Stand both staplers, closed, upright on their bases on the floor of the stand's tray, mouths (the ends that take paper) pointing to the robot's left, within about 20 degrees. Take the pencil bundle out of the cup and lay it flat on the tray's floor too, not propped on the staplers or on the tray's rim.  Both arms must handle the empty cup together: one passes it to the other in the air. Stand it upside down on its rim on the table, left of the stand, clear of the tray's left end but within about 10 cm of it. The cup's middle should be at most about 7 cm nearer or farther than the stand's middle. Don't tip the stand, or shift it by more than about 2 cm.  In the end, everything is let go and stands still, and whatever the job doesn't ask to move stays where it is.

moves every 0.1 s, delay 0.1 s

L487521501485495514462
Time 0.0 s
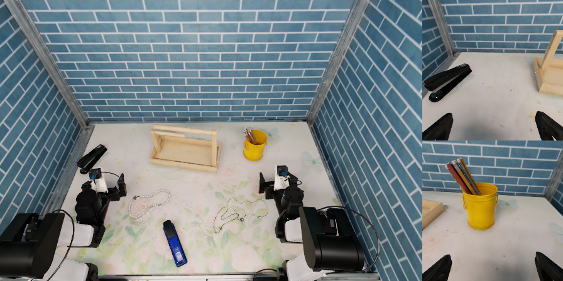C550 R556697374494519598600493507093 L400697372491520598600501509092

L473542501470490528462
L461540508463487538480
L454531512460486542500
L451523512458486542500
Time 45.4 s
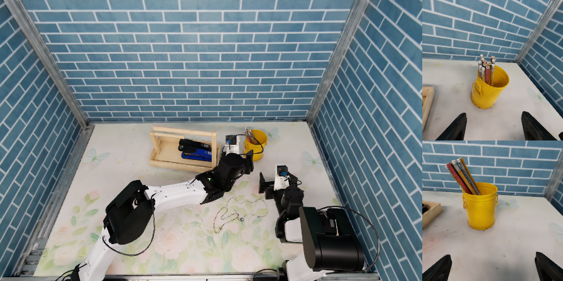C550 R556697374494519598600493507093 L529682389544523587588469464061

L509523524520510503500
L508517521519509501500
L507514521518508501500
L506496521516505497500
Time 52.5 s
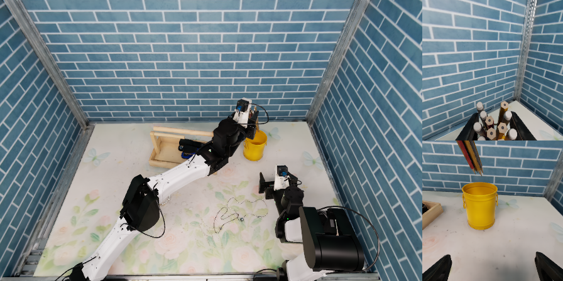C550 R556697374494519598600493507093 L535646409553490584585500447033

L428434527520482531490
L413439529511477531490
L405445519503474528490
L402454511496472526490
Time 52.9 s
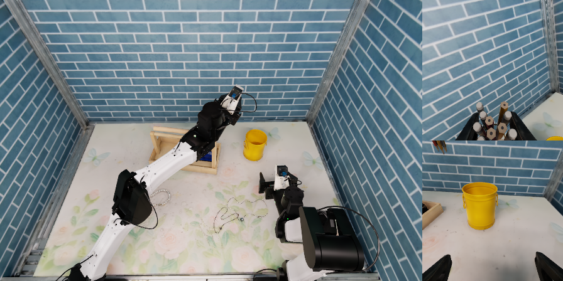C550 R556697374494519598600493507093 L517638421543495590585535462033

L402465499491472524490
L402476493487472522490
L401485485485473520490
L399489480484473518490
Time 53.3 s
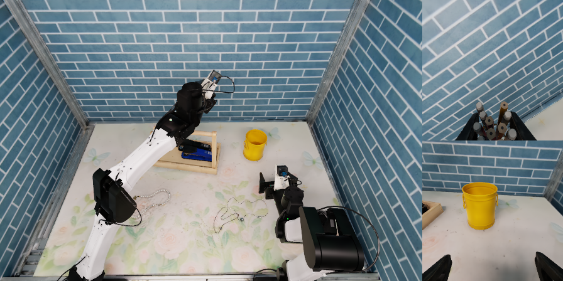C550 R556697374494519598600493507093 L489631424517511598582553480033

L400493472483474515490
L402492466484475513490
L406495460484477508490
L410497456485477503490
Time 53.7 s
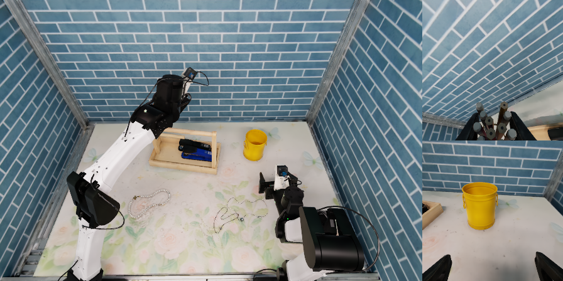C550 R556697374494519598600493507093 L461632419491529595576564488033

L419503455486479494490
L427508455488481486490
L441519460490483474490
L455527466492485465490
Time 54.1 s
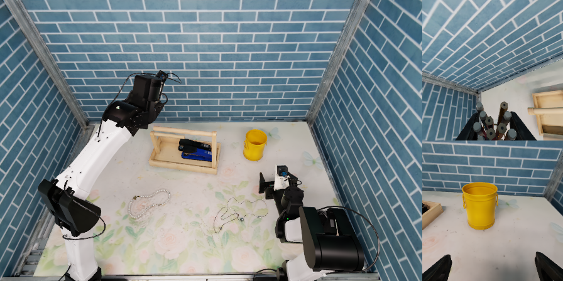C550 R556697374494519598600493507093 L438636409474545586580559493033

L473534475495486455490
L487540482496487449490
L501541487497487445490
L510538491498487443490
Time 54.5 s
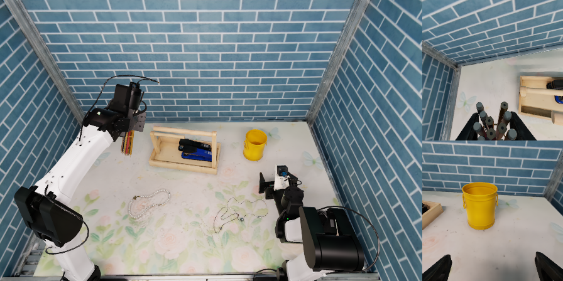C550 R556697374494519598600493507093 L426652402481564575597526503033

L519531494498487442490
L523525495498487441490
L527528498495486442490
L529533500492486443490
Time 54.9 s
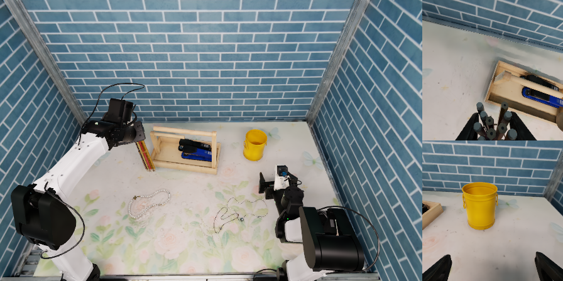C550 R556697374494519598600493507093 L429672399505575565596477519033

L530528501490485444490
L531524501489485445490
L527523503488485451490
L523525504486486457490
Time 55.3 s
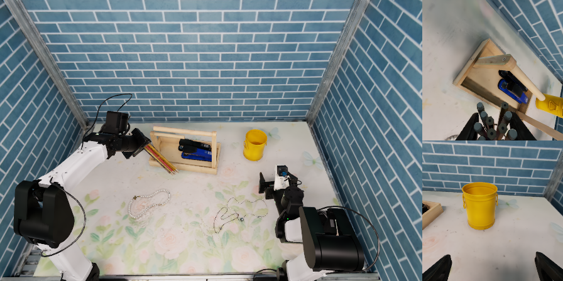C550 R556697374494519598600493507093 L435685398532574558569439540033

L516526505487489469490
L511528504487492478490
L507517501492495487490
L505506499496498492490
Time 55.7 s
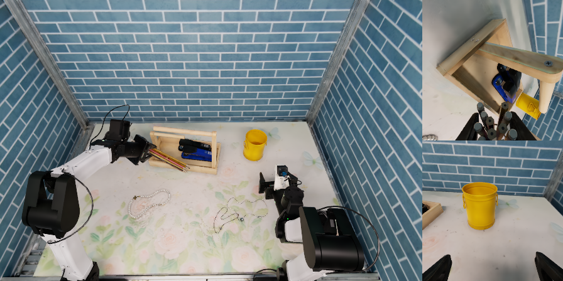C550 R556697374494519598600493507093 L439696400546572552544431557033

L503496499500499494490
L502493499501500496490
L501494499501500496490
L500495498501500497490
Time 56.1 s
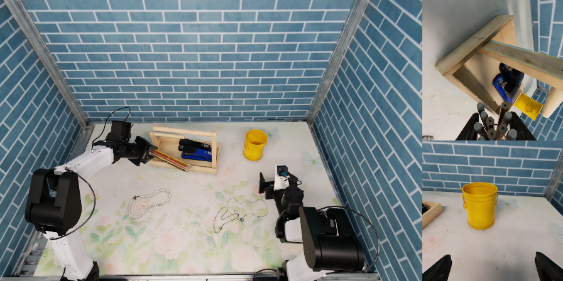C550 R556697374494519598600493507093 L440698400548572551541431559033

L500495498
L500496498
L501494499
L500493500
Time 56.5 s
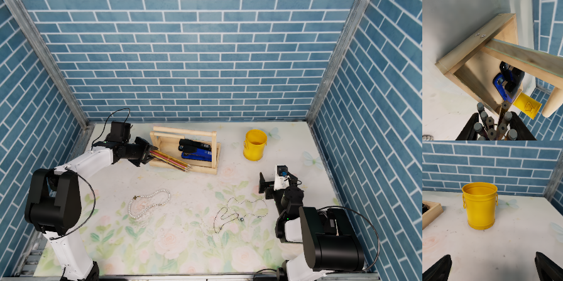C550 R556697374494519598600493507093 L440698399549571550540430560033

L500493500
L500494500
L500495500
L500497500
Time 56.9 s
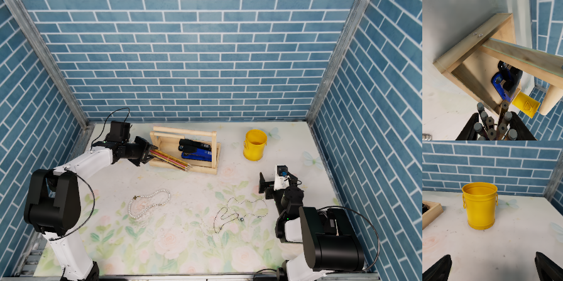C550 R556697374494519598600493507093 L440697400550570551540429559033

hold
hold
hold
L503504501498498499490
L506508502496495498490
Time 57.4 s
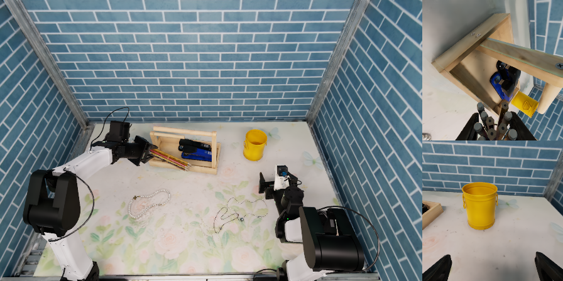C550 R556697374494519598600493507093 L440696400550570551539429559033

L506508502496496499490
L504508502497497500490
L504508502498498501490
L503508502
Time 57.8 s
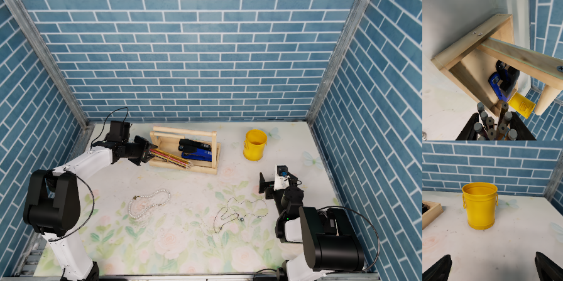C550 R556697374494519598600493507093 L440696400550570552535429561033

L503508502
L502508502
L502508502
L501507502
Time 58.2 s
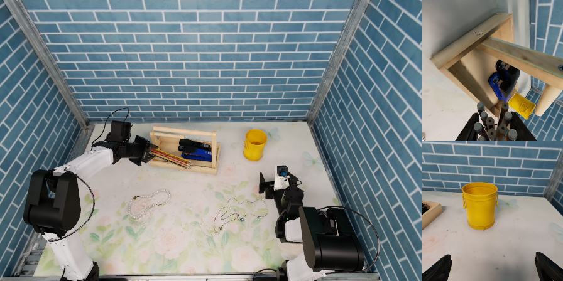C550 R556697374494519598600493507093 L441697400549570552535430562033

L500507502
L500504501
hold
L501498501
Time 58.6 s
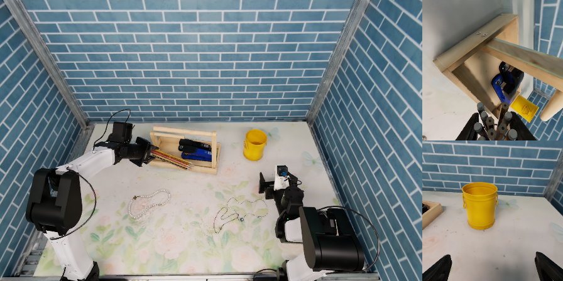C550 R556697374494519598600493507093 L441699400548571551536431563033

L501498501
L501498501
L500498501
L500498501
L500498501
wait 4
